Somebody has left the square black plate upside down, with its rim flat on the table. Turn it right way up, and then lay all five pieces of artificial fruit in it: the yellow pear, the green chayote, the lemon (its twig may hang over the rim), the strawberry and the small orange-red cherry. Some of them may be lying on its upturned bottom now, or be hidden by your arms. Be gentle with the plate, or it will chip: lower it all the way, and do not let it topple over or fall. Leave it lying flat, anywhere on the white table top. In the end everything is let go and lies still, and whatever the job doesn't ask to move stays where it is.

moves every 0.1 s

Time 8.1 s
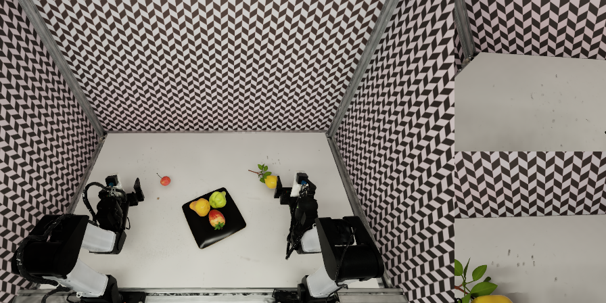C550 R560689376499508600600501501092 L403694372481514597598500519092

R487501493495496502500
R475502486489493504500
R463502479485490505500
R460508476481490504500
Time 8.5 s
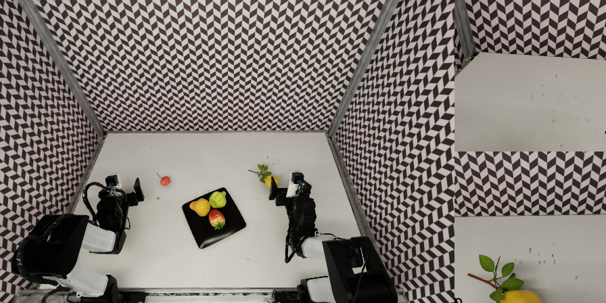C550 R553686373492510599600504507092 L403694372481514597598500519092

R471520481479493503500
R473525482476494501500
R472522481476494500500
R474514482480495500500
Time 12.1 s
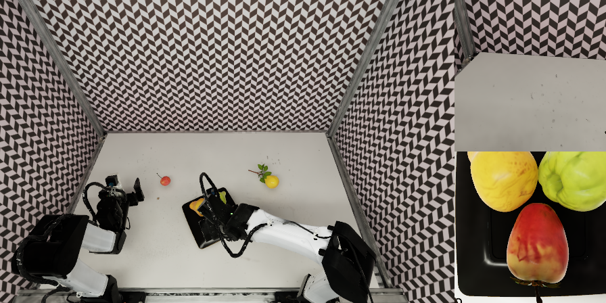C550 R493699336478587544589500545092 L403694372481514597598500519092

hold
hold
hold
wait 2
R498508505
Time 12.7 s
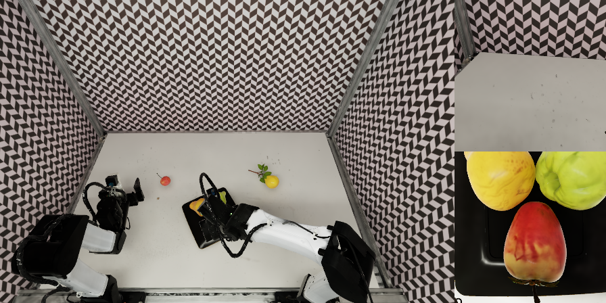C550 R493699336479587544589499545092 L403694372481514597598500519092

R497516509
R495522513
R494526514
R496528514
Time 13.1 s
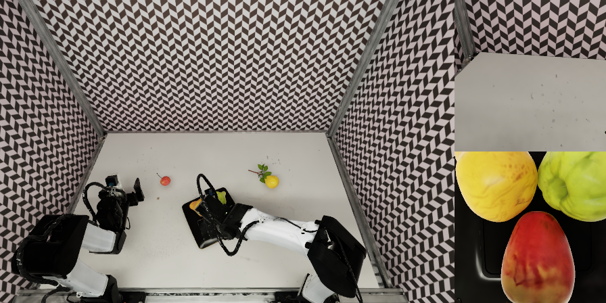C550 R492705339480587545590498544092 L403694372481514597598500519092

R496529514
R495527513
R494525512
R495517507500498503500
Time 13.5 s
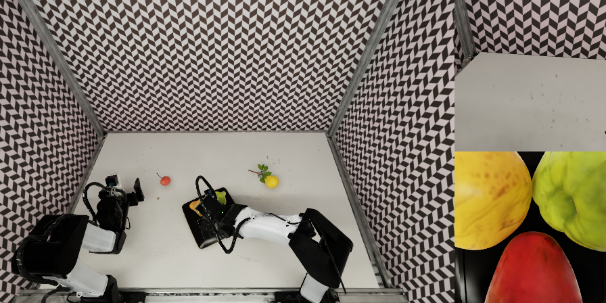C550 R491712343481587545590498543092 L403694372481514597598500519092

R497510503500498503500
R498505500500498503500
R499504499
R501505498
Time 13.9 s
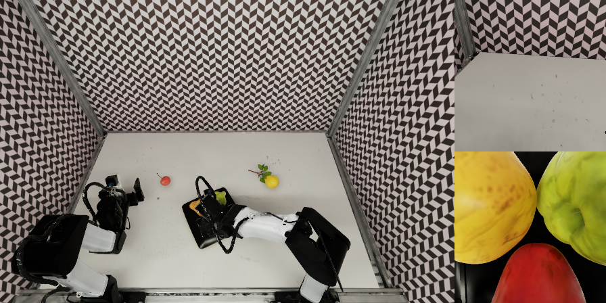C550 R489713344479586546590499543092 L403694372481514597598500519092

R502505498
R502504498498499500460
R500501500499499501460
R499500500500499501460
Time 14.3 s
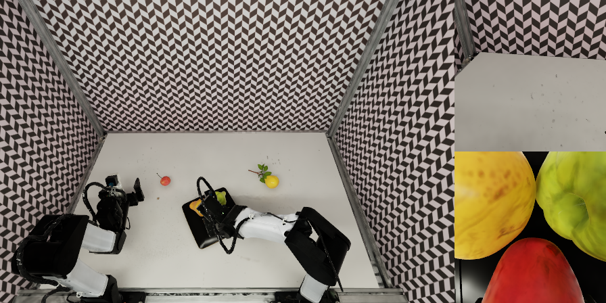C550 R490714344478587545590500544053 L403694372481514597598500519092

R499500500500500500460
R500500500500500500460
R501500500500500500460
R501500500500500500460
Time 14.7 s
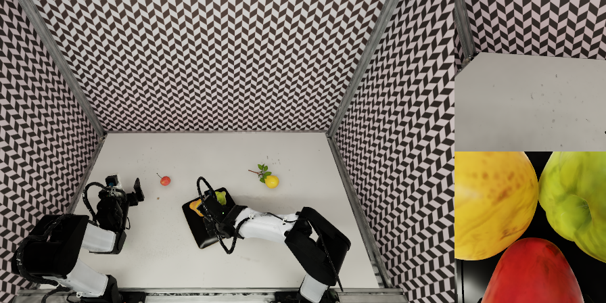C550 R490714344478587545589500545051 L403694372481514597598500519092

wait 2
R501488500
R501476500
R505460498
R506445498
R513438496
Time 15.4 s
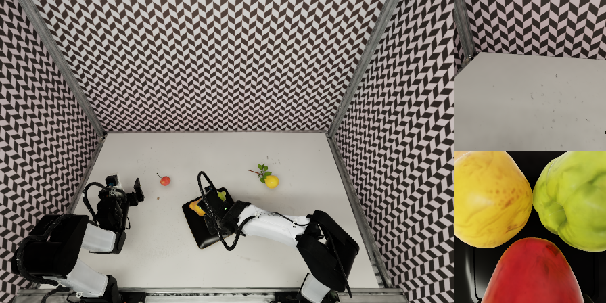C550 R491705344477586545589500545051 L403694372481514597598500519092

R520440492
R519462491
R513481492498500497490
R507495494497500496490
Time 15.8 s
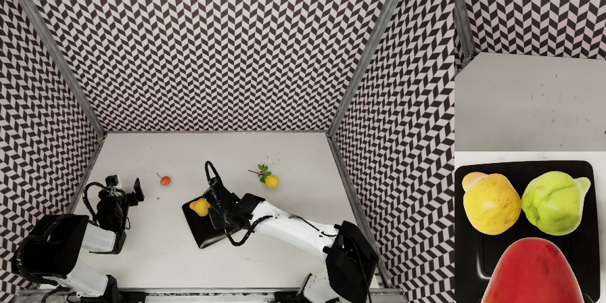C550 R495693342477586546590501544051 L403694372481514597598500519092

R504498496498500497490
R501496498
R499495500
R498494501
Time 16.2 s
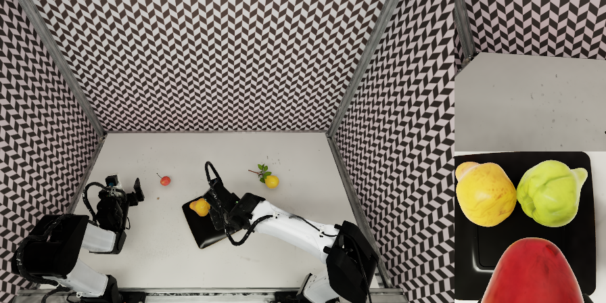C550 R496693342478587544590500544051 L403694372481514597598500519092

R499496501
hold
hold
hold
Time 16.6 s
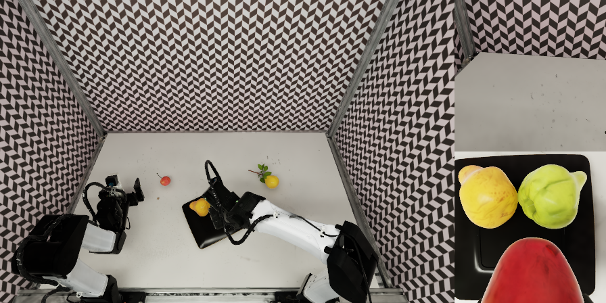C550 R496692342478587545590500544051 L403694372481514597598500519092

hold
R513505495
R527509490
R526509489
R529506489
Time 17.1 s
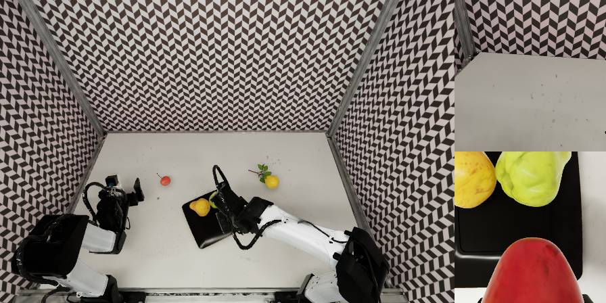C550 R503695339480587544590498543051 L403694372481514597598500519092

R528506488501498503490
R533512485
R535512484
R533512485501497502490
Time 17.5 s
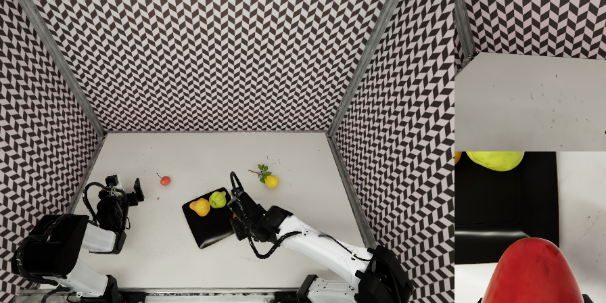C550 R515698335480587544590499543051 L403694372481514597598500519092

R532513485501497502490
R531519486501497501490
R529524486501497502490
R525526487501497501490
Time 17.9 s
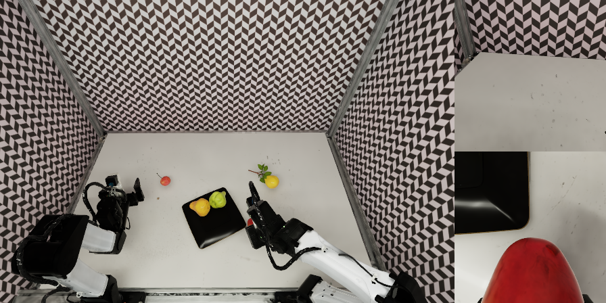C550 R527704331480587544591499542051 L403694372481514597598500519092

R516532491501497502490
R507536496502496502490
R500528499501497503490
R496522502502497503490
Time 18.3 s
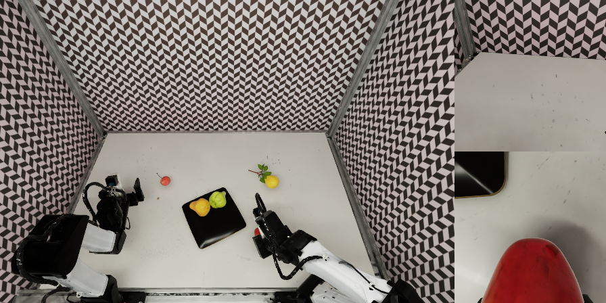C550 R532715328482589543590498544051 L403694372481514597598500519092

R492517506504498504490
R494515504503498504490
R496510502502499503490
R496502503502499503490
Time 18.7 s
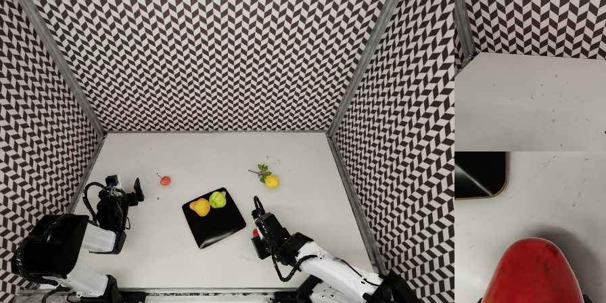C550 R531718328480588544590498544051 L403694372481514597598500519092

R496500503502499503490
R498502501
R498502500
R499503499
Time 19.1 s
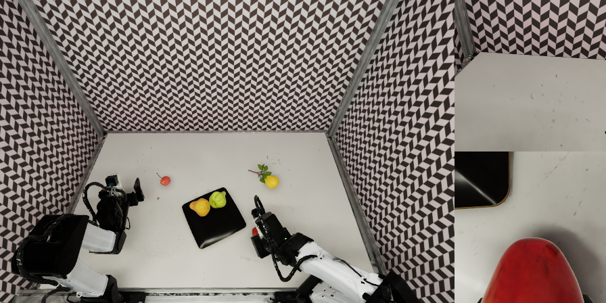C550 R530718329478587545590499544051 L403694372481514597598500519092

R499502498
R500501499500500500514
R500500500500500500514
R500500499500500500513
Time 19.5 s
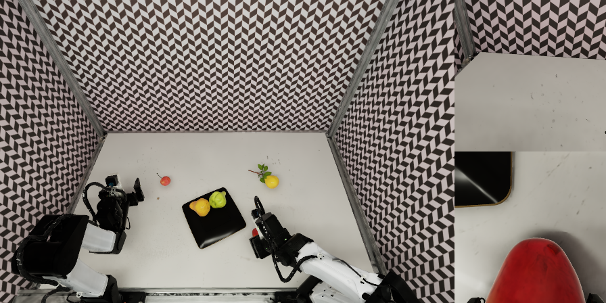C550 R530719329478587545589500545064 L403694372481514597598500519092

hold
hold
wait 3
R500486500
R500472501
